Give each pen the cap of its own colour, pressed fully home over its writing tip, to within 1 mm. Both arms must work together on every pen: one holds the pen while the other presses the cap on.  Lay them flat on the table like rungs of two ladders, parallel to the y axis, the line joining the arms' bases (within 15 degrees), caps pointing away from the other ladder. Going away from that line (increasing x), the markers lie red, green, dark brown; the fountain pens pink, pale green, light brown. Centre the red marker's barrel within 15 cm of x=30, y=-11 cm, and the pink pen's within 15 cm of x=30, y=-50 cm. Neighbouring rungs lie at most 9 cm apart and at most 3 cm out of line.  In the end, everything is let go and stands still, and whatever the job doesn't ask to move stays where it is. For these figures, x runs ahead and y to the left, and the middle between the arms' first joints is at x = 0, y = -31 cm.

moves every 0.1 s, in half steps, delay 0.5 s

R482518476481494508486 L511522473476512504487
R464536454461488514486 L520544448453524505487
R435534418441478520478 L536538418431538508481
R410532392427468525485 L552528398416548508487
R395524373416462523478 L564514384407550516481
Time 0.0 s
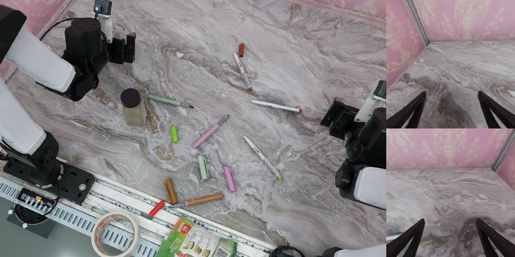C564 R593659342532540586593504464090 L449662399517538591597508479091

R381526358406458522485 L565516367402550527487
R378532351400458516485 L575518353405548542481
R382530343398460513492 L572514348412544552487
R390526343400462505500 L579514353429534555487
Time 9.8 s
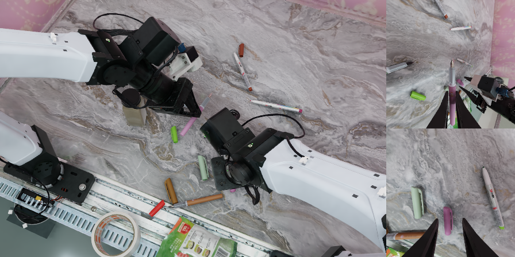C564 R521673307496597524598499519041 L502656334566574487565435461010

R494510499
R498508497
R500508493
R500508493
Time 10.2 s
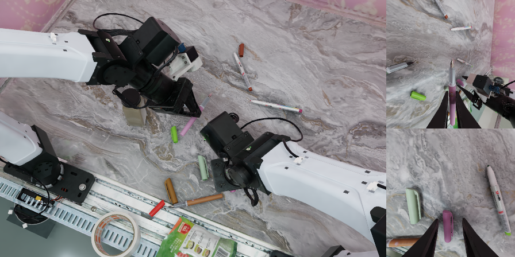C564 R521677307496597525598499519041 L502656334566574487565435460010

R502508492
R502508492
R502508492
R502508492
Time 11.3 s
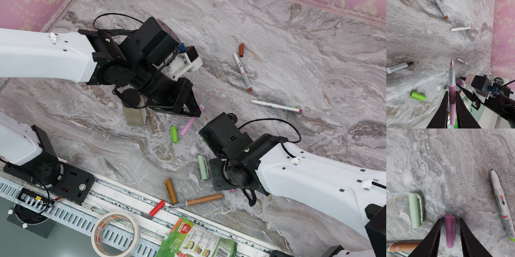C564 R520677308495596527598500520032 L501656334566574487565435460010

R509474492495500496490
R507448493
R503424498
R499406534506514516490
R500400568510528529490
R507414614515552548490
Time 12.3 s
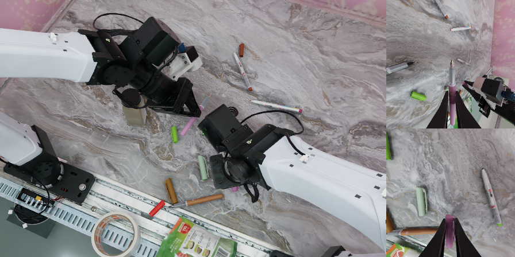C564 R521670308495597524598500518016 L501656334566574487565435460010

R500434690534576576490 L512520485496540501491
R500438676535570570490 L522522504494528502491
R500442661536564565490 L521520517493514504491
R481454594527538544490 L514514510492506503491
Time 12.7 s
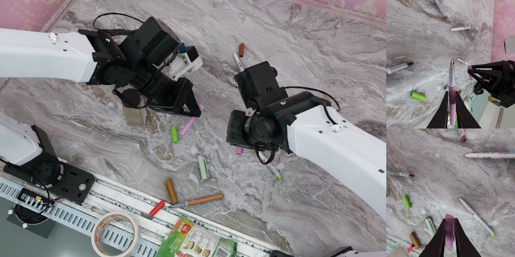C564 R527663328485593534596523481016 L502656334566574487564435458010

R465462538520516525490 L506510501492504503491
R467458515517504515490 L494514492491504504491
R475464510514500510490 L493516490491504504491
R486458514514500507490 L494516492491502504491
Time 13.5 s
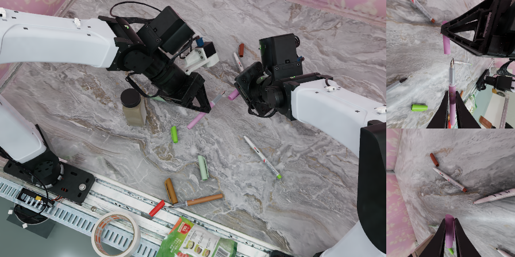C564 R528663356474579555558559443016 L507656336565573478556436447010

R495468513512498504490
R496482508506498501490
R498494504
hold
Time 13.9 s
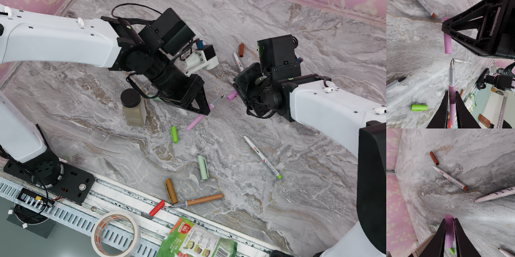C564 R528663356473578556557560444016 L506658336563574476556435449010

R498496501
hold
hold
hold
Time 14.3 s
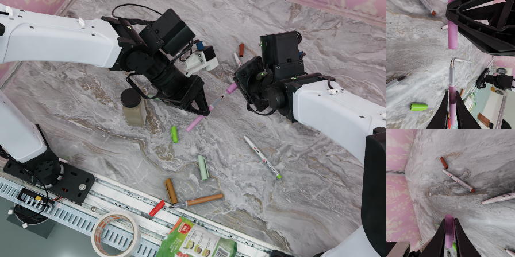C564 R527658358472574561556564447016 L506658335563574475556435449010

hold
hold
hold
hold
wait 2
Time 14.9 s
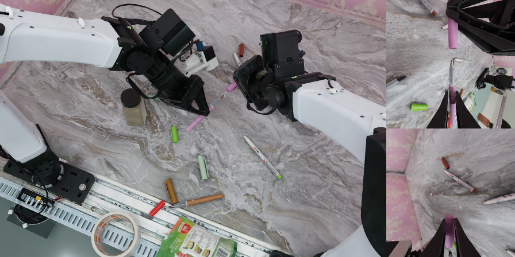C564 R527657359472574561556565448016 L506658335563574475556435449010

hold
R500504500 L502502503
R500508500 L504502507
R500508500 L509502511
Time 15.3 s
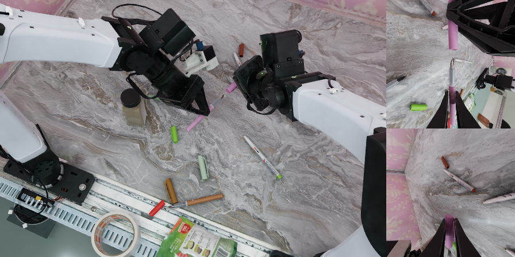C564 R527658358472574561556564448016 L506658336563574475556435450010

R500508500 L512502514
R500506500 L513498515
R500506500 L512492514
R500506500 L511490512
R500508500 L508492509
R500508500 L508492509
R501510497 L508492509
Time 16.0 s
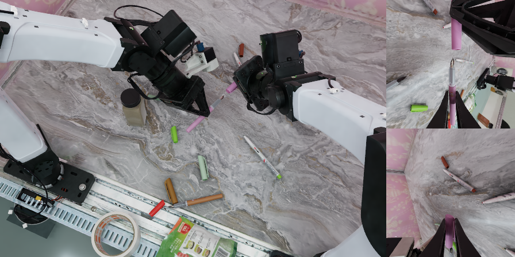C564 R527658358472574561556564448016 L506659336562574475557435450010

R501510497 L506492508
R501512494 L503496505
R501510494
R501512494
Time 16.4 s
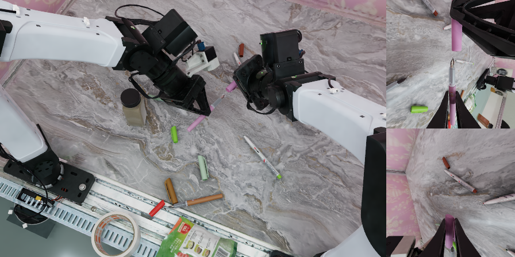C564 R527657359471574561556565448016 L507659336562574475557435450010

R499508496
R501508497
R501508497
R501506497
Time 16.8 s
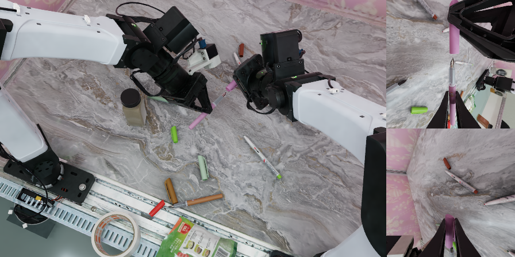C564 R527657359471573562556565449016 L508658337563574475557435450010

R501504497
hold
hold
L500502500
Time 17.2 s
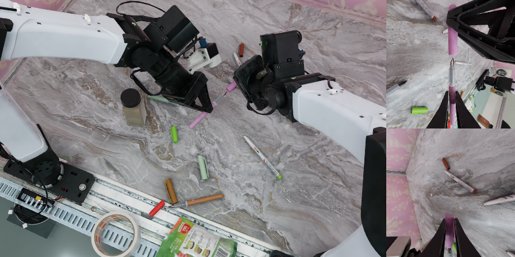C564 R527658359472573562556565448016 L508658337563574475557435450010

L502502503
L507502507
L511500512
L509500513
L504498509
L501498504
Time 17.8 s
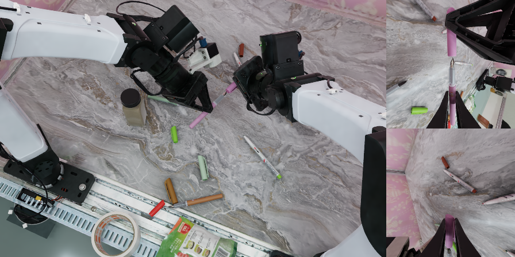C564 R527658359471574561556565448016 L508658337563574475557435450010

L498498504
L498498504
hold
L498498504
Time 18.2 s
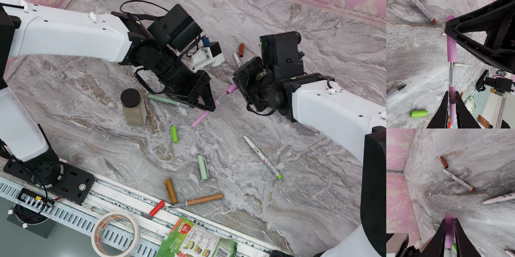C564 R527659358472574560556564448016 L510658339563574475556435450010

hold
R496500498 L502500506
R493500493 L506500508
R484504484498498501490 L514496517502500499491
R479508476497496502490 L521492527505500497491
R473512463493494504490 L529484536510498493491
R466514453491490504490 L535476541515498487491
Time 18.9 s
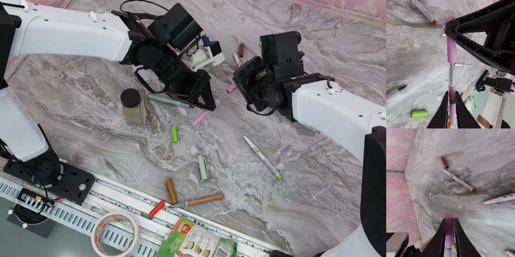C564 R527658359471574561556564448016 L510658339563573475556435450010

R466514446488488503490 L538466546520498484491
R465518441484486506490 L545458552523498480491
R457522432480482506490 L548452561526496478491
R448526426478478507490 L553446568528492474491
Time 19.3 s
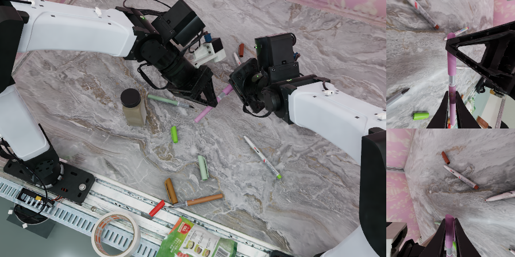C564 R524659357470574560556565449016 L511659342563574475558435451010

R440528418475474510490 L557438577530490470491
R431530409473470511490 L561428587534488468491
R431530412473468511490 L565428589534488468491
R433530410473468511490 L562428589534486468491
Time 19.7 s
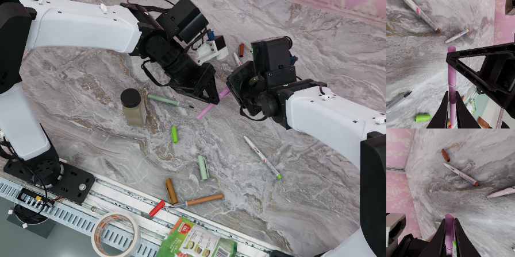C564 R523659356470573561555565448016 L512659343561575475558436450010

R450522433480474506490 L549446566527488472491
R464516450485478503490 L538460546520490477491
R473512463488482501490 L532470534517492479491
R482506473492486498490 L523478520512494482491
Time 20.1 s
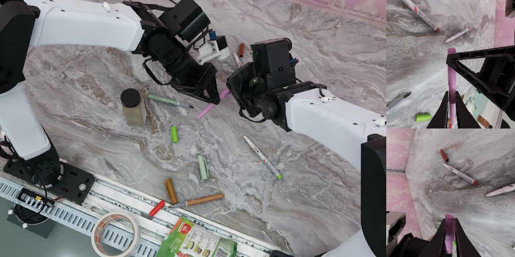C564 R523659356471573562554566447016 L512659343560575474557436449010

R489502481495488496490 L517484510508494487491
R496500486495492496490 L511488505505494489491
R500496493498494497490 L504492499504496492491
R502494496499494496490 L501494494502496496491
R506490501502496496490 L497496492
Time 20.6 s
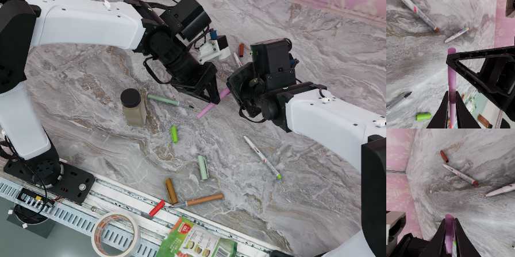C564 R524659356471573562553566447016 L512659343560576473558436449010

R507490503 L497496492501498497491
R511488505504498495490 L494498487500498500491
R513486508504500495490 L491500482497498502491
R515482512506502494490 L487502477
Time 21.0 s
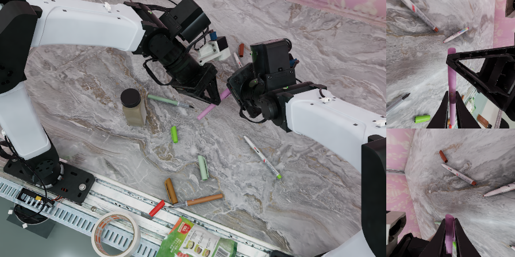C564 R524659355472574562554565447016 L513659343561574473557435450010

R513482513507502496490 L486504476495500503491
R513482513507502496490 L485504478495500503491
R513482513507502496490 L485504478495500503491
R513482513507502496490 L485504478495500503491
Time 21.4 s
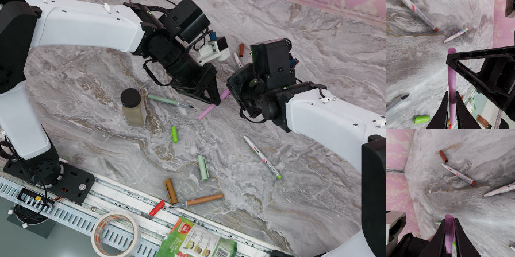C564 R524659355472574562555565447016 L513659343562574473557435450010

R513482513507502496490 L487504477495500503491
R513482513505502497490 L487504477496500505491
R512484511505502497490 L487504480494500506491
R514486510505504497490 L486506483494502506491
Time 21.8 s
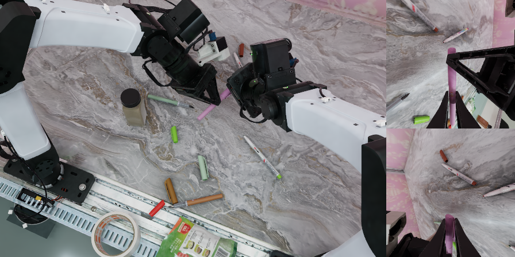C564 R524659355472574561555565448016 L513659343562574473557434450010

R514488510505506497490 L489508483496502505491
R516490509505506497490 L489508483496502505491
R514490510505506497490 L490508485494502506491
R514490510506506498490 L490506485494504506491
R515490512506506498490 L490506485494504506491
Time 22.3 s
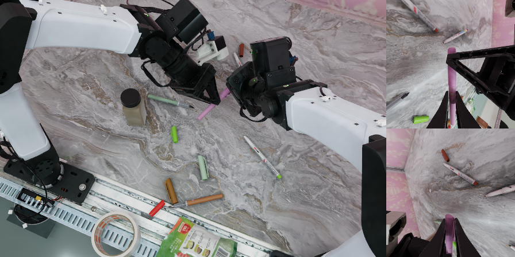C564 R523659356471574561557565449016 L512659343563573474557434451010

R515490512506506498490 L490506485494504506491
R504496502502502499490 L498502497498502501491
R493502493498498501490 L507496510502500499491
R495500496 L504498507502500499516
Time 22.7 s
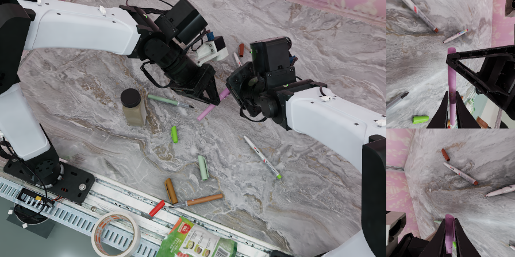C564 R523659355471574561557564449016 L512659343563573475557434451010

R500498500500500500490 L501500502500502500516
L501496504500502500524
R491498497 L506488513502500496512
R481496493499494506490 L499466527504500492506
R478496493499494506490 L492444542506500491500
R500502478493502504490 L466448540501480516500
R523508466487510502490 L444460535497460545500
R565516439474528498490 L435482517499442566500
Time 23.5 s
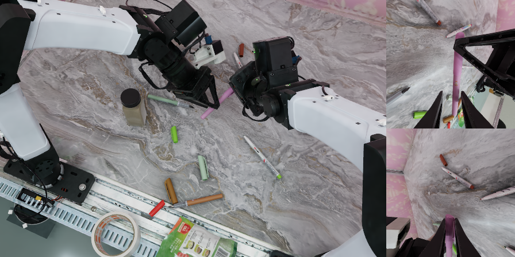C564 R526659356475574562557563448016 L510660341560575472560435453033

R602524415463544496490 L431498512504428577500
R626536394454558492490 L434508506515422576500
R634542384448564491490 L437508514529416572500
R633544379447566492490 L443508516543414560500
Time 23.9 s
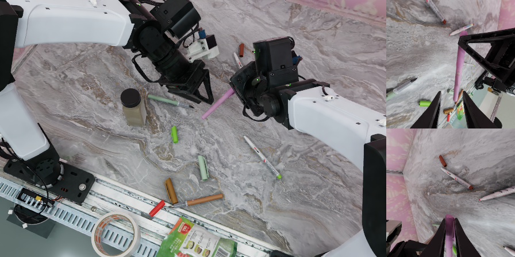C564 R527659356476575562557563447016 L505656343556578473565438456035

R634546376446568491490 L450506519556412551500
R633544375447568492490 L466518513561424536500
R628542375447568492490 L475534505563434525500
R628538378447566492490 L482550509546456518500
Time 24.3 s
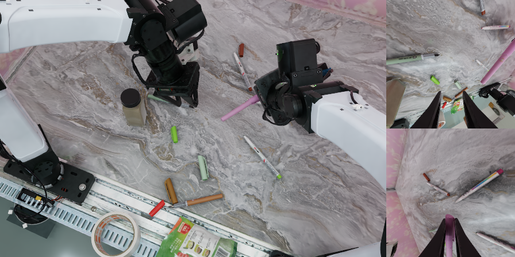C564 R544658348492582556545553428016 L495656339529594484592467477035

R624532383448566494490 L494556516528474510500
R623534396451564495490 L507542529517484500500
R620540402452564496490 L513526530515488497500
R578554423458548499490 L517510529514490496500
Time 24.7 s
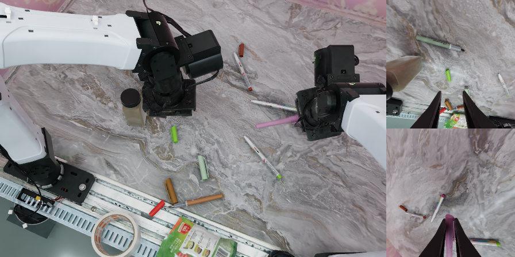C564 R567662333514592536517534407016 L489659333504600509600496502035

R540564442468532502490 L519506528512492497500
R503560462479516505490 L516506528512492497500
R489554476486508504490 L515506526511494498500
R484544480489504505490 L513504523511494498500
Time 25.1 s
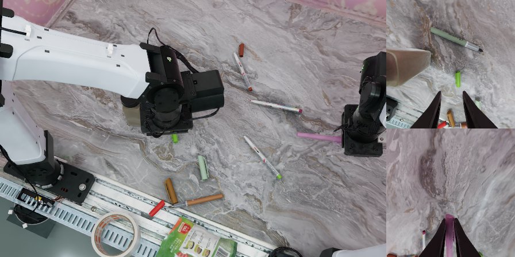C564 R591665319527596509483514402016 L485666330494598519599504511035

R484540480489504505490 L511500517506496498500
R483532478490504507490 L509496511
R482528476490504507490 L509494506
R480526475490504507490 L506496501
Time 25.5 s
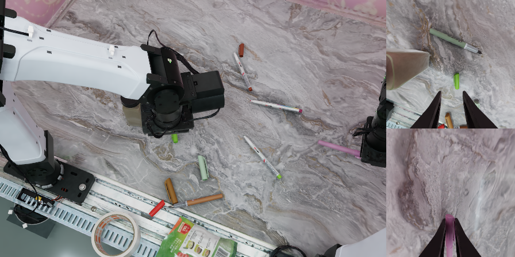C564 R601671313528596494467503406016 L485666331495598521599502513035

R480526475488504508490
R480524475488504508490
R480524475488504508490
R482522476490502507490
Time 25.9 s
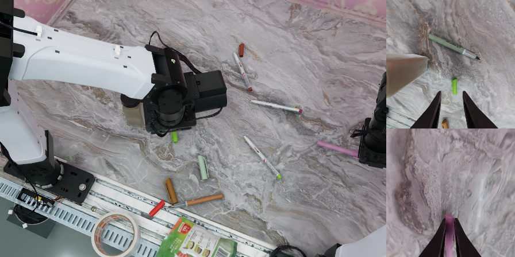C564 R601673314529596494467504406016 L486667334495597524599502515035

R483514482492502506490
R489506491495500503490
R493502497
R496500501
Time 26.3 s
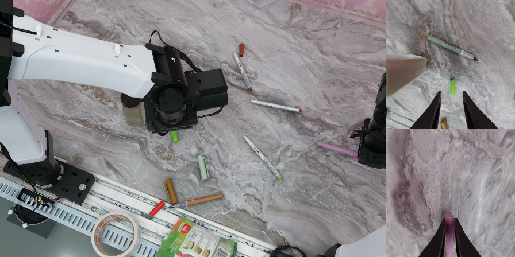C564 R601674313529596493466503406016 L487667334495597524599501515035

hold
hold
hold
hold
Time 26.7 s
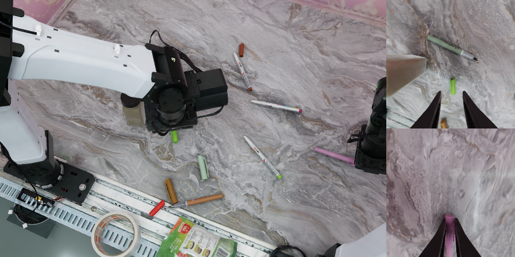C564 R600676310527596489464499407016 L487667334495597524599501515035

hold
hold
hold
hold
R501500502500500500514 L502518496500498500500
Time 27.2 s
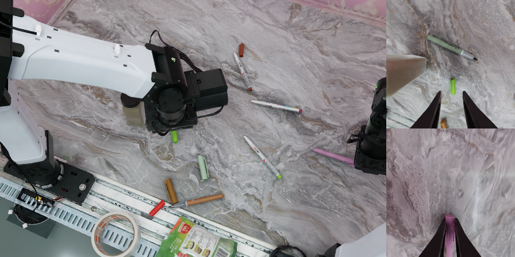C564 R599676310526596488464498407016 L487667334495597524599501515035

R501500502500500500510 L506534491
R501498502500500500520 L506554494
R501496502500500500511 L503566493
R501476502502500499506 L501558497
R501456502 L506544498
R486438500499478506500 L509524499501498494500
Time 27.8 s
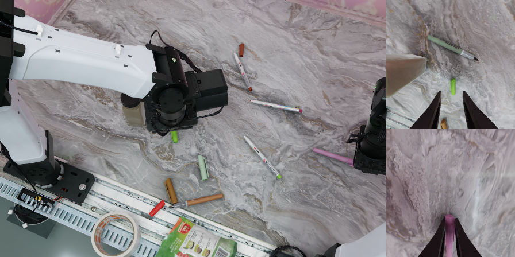C564 R599677310526596488464498407021 L487667334495597524599501516035

R468422500497456509500 L506514498
R445430504497428514500 L501510497
R429444509497408514500 L498510497
R421464508496396515500 L495508496
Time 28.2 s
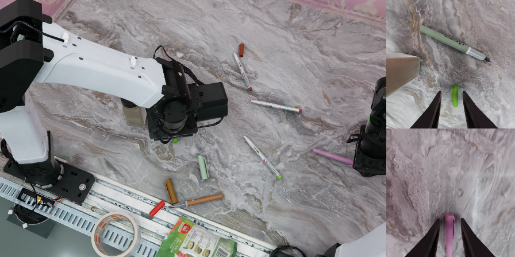C564 R599676310526596487464497407036 L487676334493597524599503516035

R420474506496392515500 L495508496
R419482501497392514500 L495508496500498500483
R419484501499392513500 L496506498500500500483
R418484504502390511500 L493506497498500501472
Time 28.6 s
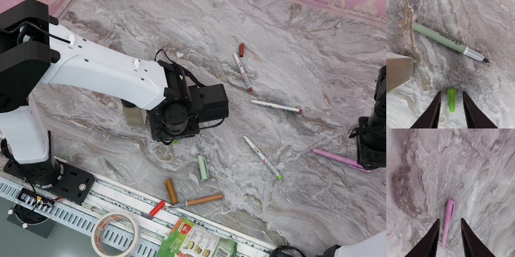C564 R594667312524597492485496401036 L488677334495597524599501517035

R418484507504390509500 L494504499498500501481
R419486509506390508500 L496506498498500501487
R420486510507390507500 L496506498498500501487
R421488512511390505500 L496490498498500501487
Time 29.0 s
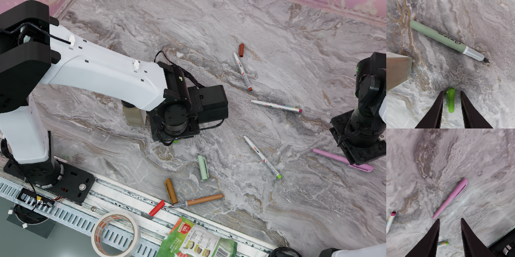C564 R582662314518598502537495407036 L488678334495597525599500517024

R420488513513390505500 L496476498
R418488514515390504500 L496452498
R419488519518390505500 L496426498
R418490521521390505500 L537400526507492474490
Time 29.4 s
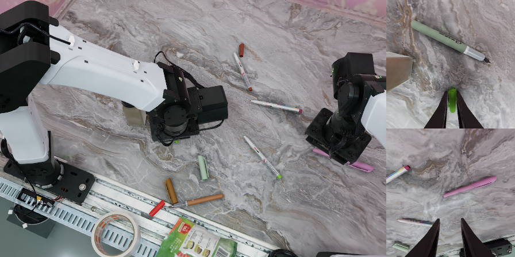C564 R569661315510599509580497440036 L488678334495597525599500517014

R416490523523392506500 L576384552517484450490
R422498524525402505500 L611394589525472423490
R427508525525412505500 L636406620533462403490
R452530515518444505500 L633424630535460402490
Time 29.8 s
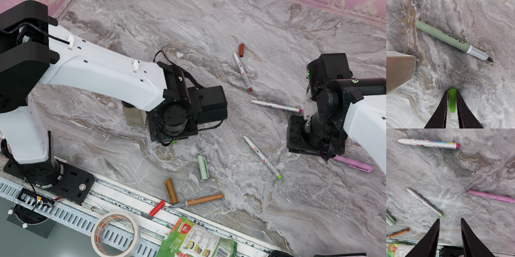C564 R556660316501599513600500491036 L487677333493597524598503517014

R475548505509470506500 L623436625536460406490
R489540502503488505500 L591450596528470431490
R493522507506494506500 L564464573523478451490
R491502516509496506500 L540474548516486470490
